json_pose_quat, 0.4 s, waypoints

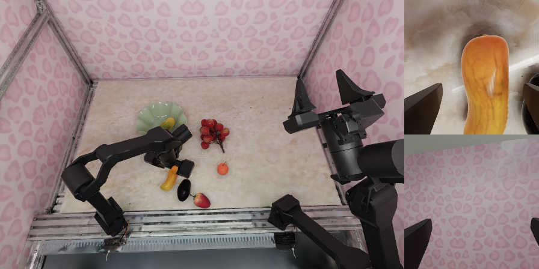R 157 -263 570, 90 23 38, 25 -97 0, 86. L 193 101 57, 0 -1 -100, -41 -91 1, 65. Camera -170 -14 901, 53 -1 -85, -3 -100 0
{"right": {"position": [0.157, -0.263, 0.570], "rotation": [0.103, -0.553, -0.071, -0.824], "gripper": 0.086}, "left": {"position": [0.193, 0.101, 0.057], "rotation": [0.004, 0.978, -0.208, 0.001], "gripper": 0.065}}

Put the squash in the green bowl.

{"left": {"position": [0.193, 0.100, 0.036], "gripper": 0.059}}
